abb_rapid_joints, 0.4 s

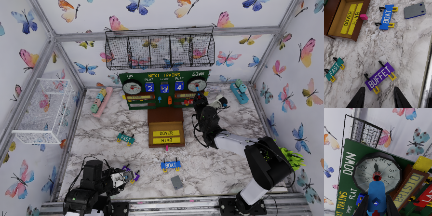R joints 28 98 50 48 27 70, 465 -148 246, 100 1 -1, -1 -33 -94, 25. L joints -10 21 27 -62 26 61, 122 212 124, 43 -52 -74, -90 -28 -33, 40. Camera -89 36 945, 57 0 -82, -3 -100 -2
T_ROB_R: MoveAbsJ [27.7,97.8,49.7,47.9,26.9,70.0], vmax, fine, tool0;
T_ROB_R: g_MoveTo 25.5;
T_ROB_L: MoveAbsJ [-9.6,20.9,27.1,-61.6,25.8,61.4], vmax, fine, tool0;
T_ROB_L: g_MoveTo 39.8;

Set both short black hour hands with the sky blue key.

T_ROB_R: MoveAbsJ [27.5,97.7,49.1,48.7,26.1,93.2], vmax, fine, tool0;
T_ROB_R: g_MoveTo 13.8;
T_ROB_L: g_MoveTo 39.6;
